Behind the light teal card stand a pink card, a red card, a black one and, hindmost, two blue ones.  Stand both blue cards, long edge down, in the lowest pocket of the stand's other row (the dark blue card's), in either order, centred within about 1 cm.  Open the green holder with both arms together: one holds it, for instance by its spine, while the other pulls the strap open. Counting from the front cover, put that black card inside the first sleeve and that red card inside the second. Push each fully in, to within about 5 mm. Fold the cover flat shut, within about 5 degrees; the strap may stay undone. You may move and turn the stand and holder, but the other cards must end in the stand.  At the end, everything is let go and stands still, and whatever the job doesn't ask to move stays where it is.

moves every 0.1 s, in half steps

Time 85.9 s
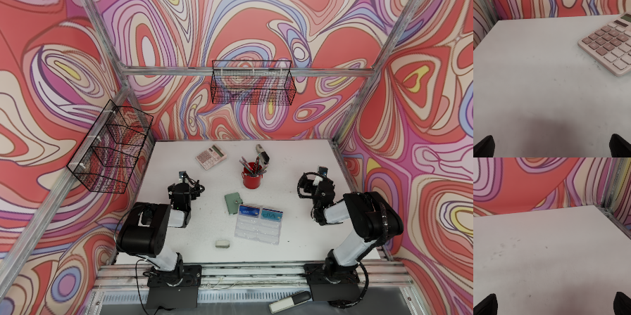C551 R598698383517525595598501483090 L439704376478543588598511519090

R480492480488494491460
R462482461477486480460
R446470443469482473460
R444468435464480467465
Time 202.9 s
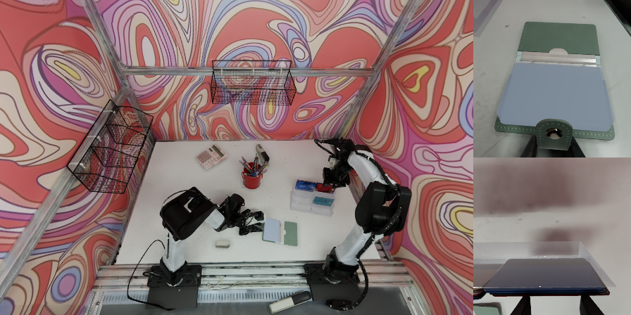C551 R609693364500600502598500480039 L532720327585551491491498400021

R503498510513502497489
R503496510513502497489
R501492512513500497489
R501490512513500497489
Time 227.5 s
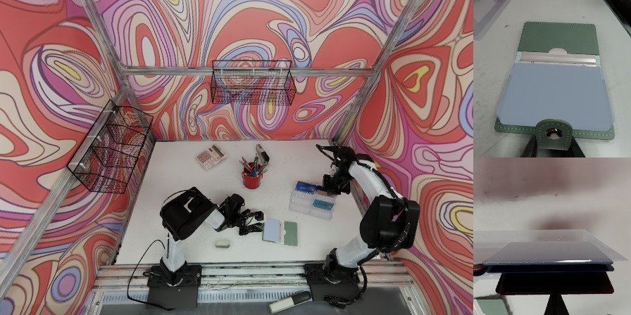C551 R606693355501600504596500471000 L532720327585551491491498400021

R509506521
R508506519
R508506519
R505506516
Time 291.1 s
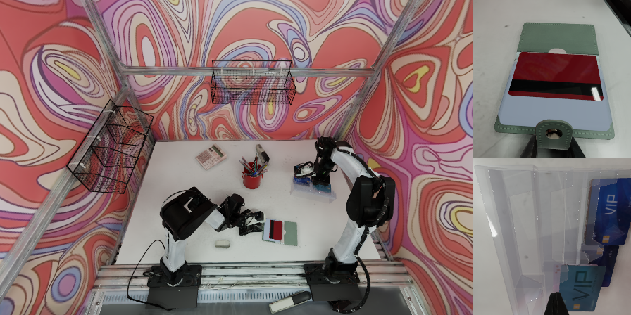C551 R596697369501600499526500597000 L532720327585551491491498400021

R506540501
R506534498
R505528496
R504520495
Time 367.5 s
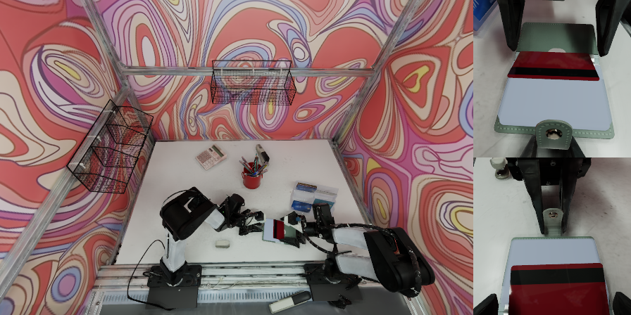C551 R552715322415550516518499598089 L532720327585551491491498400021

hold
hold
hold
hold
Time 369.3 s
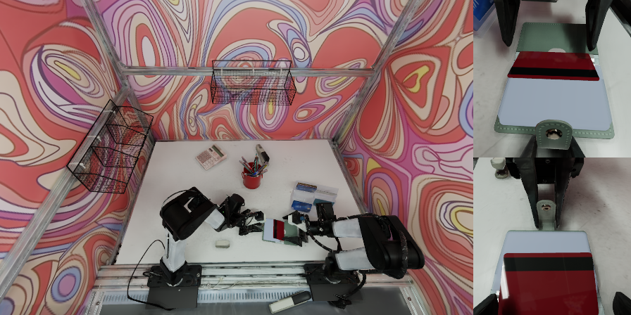C551 R555716324413546516517498599089 L532720327585551491491498400021

R499500488495498506500
R497500490494498505500
R497500490494498505500
R498500491494500505500
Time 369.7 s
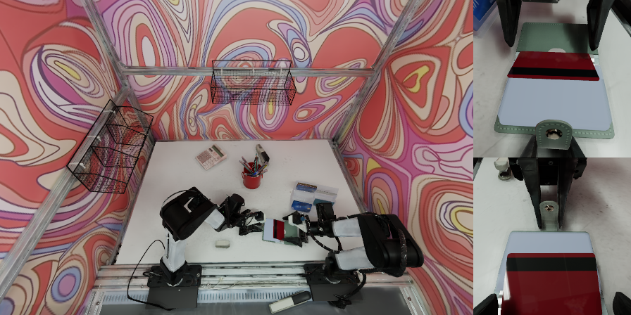C551 R555716323412545514516500599089 L532720327585551491491498400021

R498500494
R499500496
R499502496
R500502497
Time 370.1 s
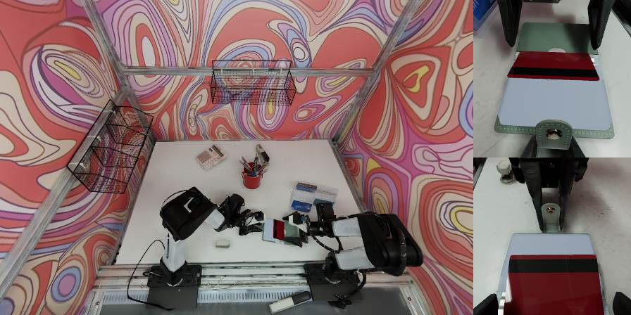C551 R555716323411544514516500599089 L532720327585551491491498400021

R500504497
hold
hold
hold
hold
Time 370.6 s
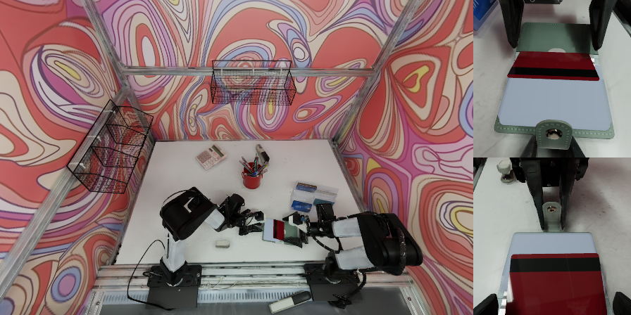C551 R555716323411544514516501599089 L532720327585551491491498400021

hold
R500502500
R500504500
R500506500
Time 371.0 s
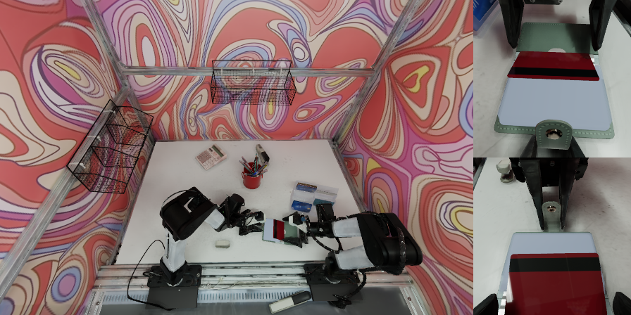C551 R555717323411544514516501599089 L532720327585551491491498400021

R500508500
R500508500
R498508501
R498506501
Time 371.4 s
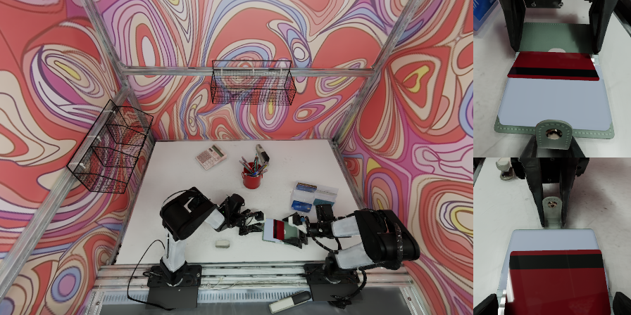C551 R555718322411544514516502599089 L532720327585551491491498400021

R498506501
R500506503
R500508503
R498506501
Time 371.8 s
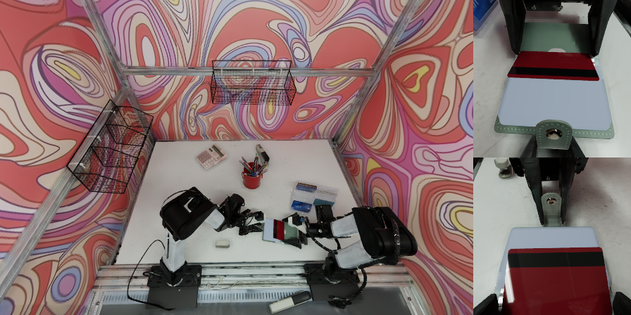C551 R555719322411544514517502599089 L532720327585551491491498400021

hold
hold
hold
hold
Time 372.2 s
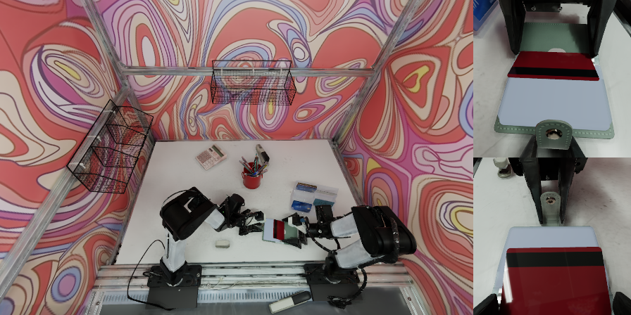C551 R555719323411544515517501599089 L532720327585551491491498400021

hold
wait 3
R497502500
R497504500
R499504498499500498495
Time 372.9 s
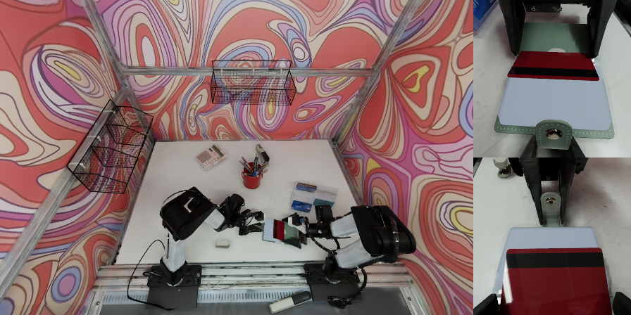C551 R555719323411544515517501599089 L532720327585551491491498400021

R500502500499500498495
R501502502502500499490
R501502502502500499493
R501502502502500499494
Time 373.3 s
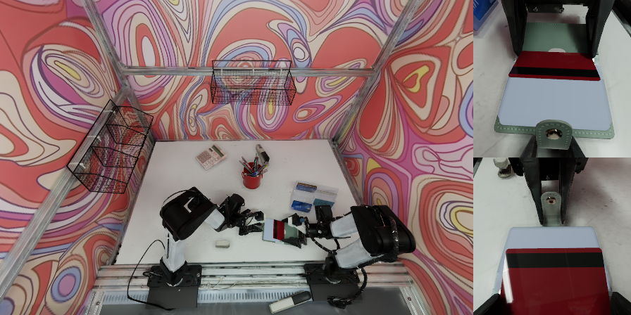C551 R554719323411544514517501599084 L532720327585551491491498400021

R501502502502500499495
R500500500502500499495
R501500502502500499505
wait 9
R500488500
R500474500
R501462502
R501456502
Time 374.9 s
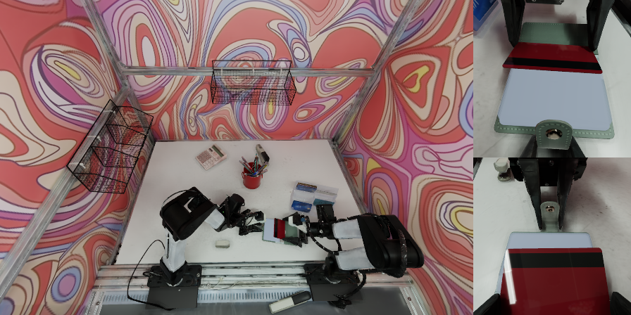C551 R555716323412544516517498599084 L532720327585551491491498400021

R511460501481506495500
R521464501467512490500
R531466501455518484500
R538470496448522482500
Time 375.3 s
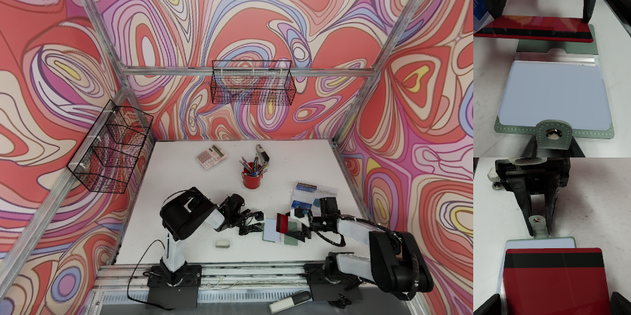C551 R558709326415550517522505597084 L532720327585551491491498400021

R541474491444524480500
R543474490441524480500
R543474490441526480500
R541472491441526480500
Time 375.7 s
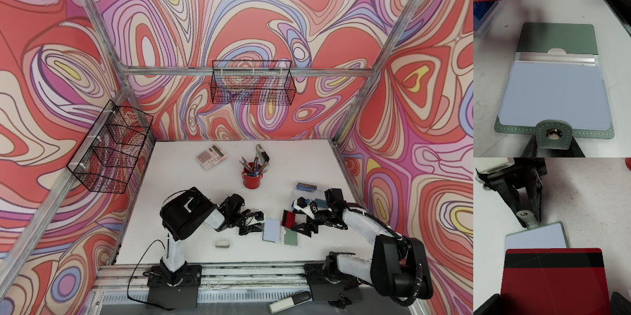C551 R564703328423562514534521591084 L532720327585551491491498400021

R543474490441530480500
R544476491444532480500
R545476493446536479500
R545476493448538479500
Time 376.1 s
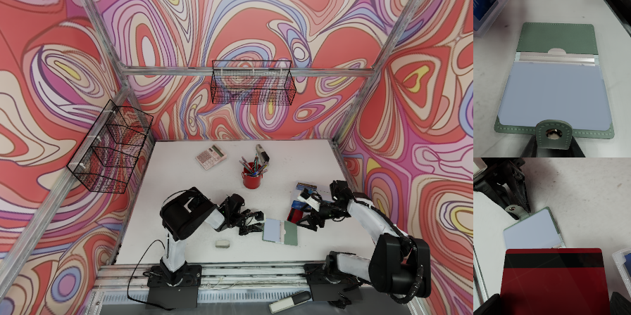C551 R570698330433573511550534580084 L532720327585551491491498400021

R548476496450540478500
R547476499452540477500
R548478500453542476500
R548478500453542476500
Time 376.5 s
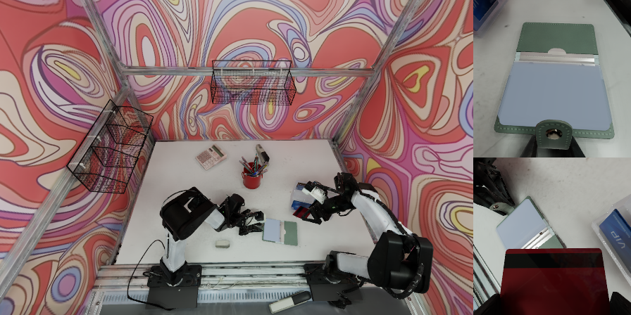C551 R577694332444583508567539563084 L532720327585551491491498400021

R550478499454542477500
R551478501454542477500
R551480501458544475500
R550480499459544473500
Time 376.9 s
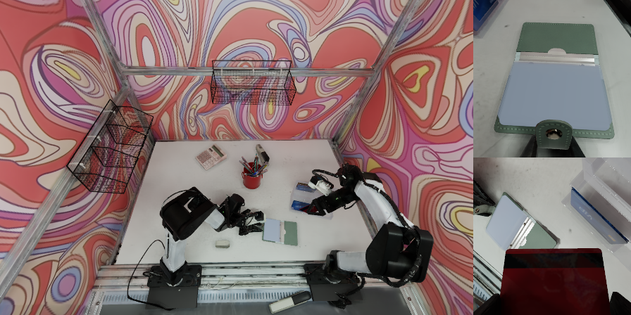C551 R584690334456590502582539543084 L532720327585551491491498400021

R552482498464546473500
R554482501466548473500
R555484503468548472500
R555484505469548471500
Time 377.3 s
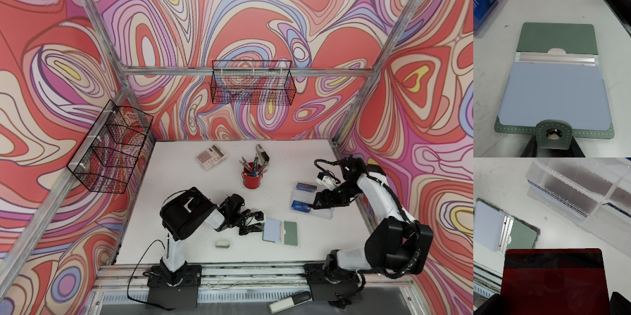C551 R592687336469595498593531520084 L532720327585551491491498400021

R552488508469548471500
R550490512471548469500
R543496517474548470500
R536500517478544472500
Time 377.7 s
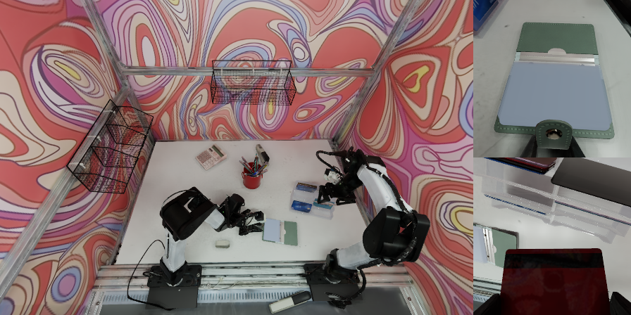C551 R599686340482598493598518497084 L532720327585551491491498400021

R528502514483538475500
R518502514487532480500
R514502515489526483500
R511502517491524485500
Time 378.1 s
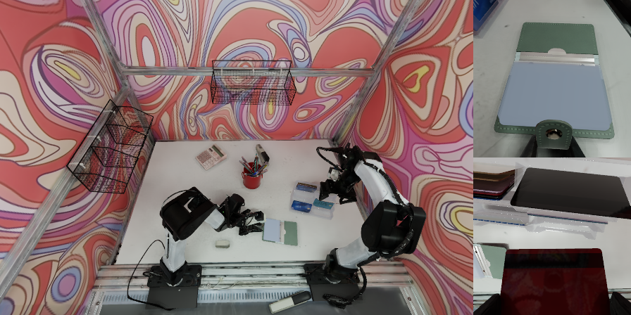C551 R602687343490599490598508483084 L532720327585551491491498400021

R509504515490522487500
R508504517490520487500
R507502512491518489500
R505500509494514492500
